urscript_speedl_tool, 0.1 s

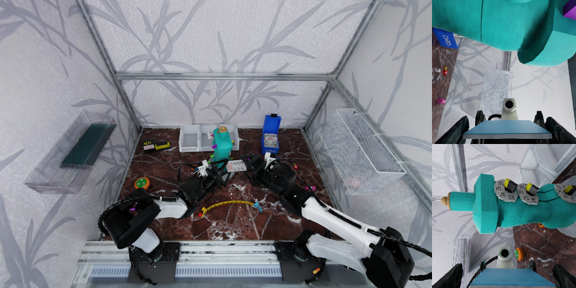R 126 635 409, -64 23 73, 24 97 -9, 87. L 55 656 408, 73 -9 68, -22 -97 10, 71. Camera 887, 1 77 63, 100 -1 0

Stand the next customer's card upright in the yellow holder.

speedl(in_tool([0.024, -0.006, -0.120, -0.04, 0.04, -0.07]), a=5) # right
rq_move(4) # right
speedl(in_tool([-0.003, 0.010, -0.002, -0.05, 0.01, 0.02]), a=5) # left
rq_move(68) # left
